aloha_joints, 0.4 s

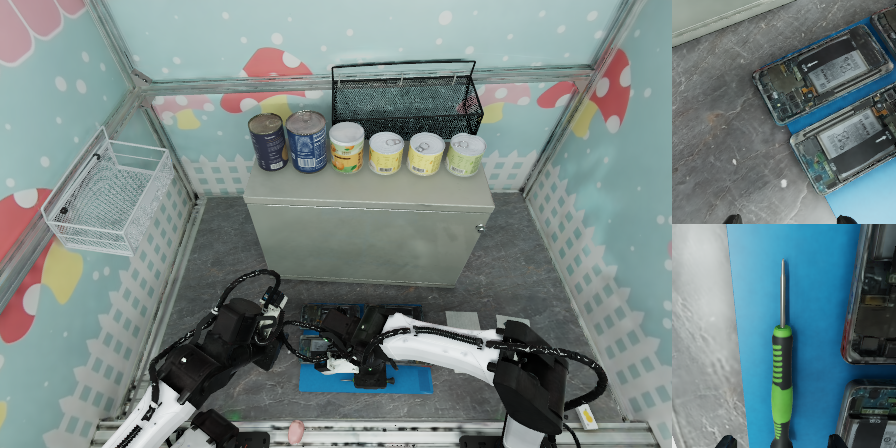R joints 64 104 75 -61 0 -27, 147 -13 67, 0 -1 -100, 100 -1 0, 40. L joints -31 43 40 -47 -1 0, 201 191 163, 55 -31 -77, -49 -87 0, 39. Camera -91 35 908, 62 3 -78, 2 -100 -3
[-0.548, 0.744, 0.703, -0.827, -0.026, 0.003, 0.42, 1.110, 1.823, 1.306, -1.058, -0.006, -0.469, 0.43]

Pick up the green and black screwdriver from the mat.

[-0.548, 0.744, 0.703, -0.827, -0.026, 0.003, 0.43, 1.128, 1.908, 1.289, -0.947, -0.007, -0.445, 0.43]
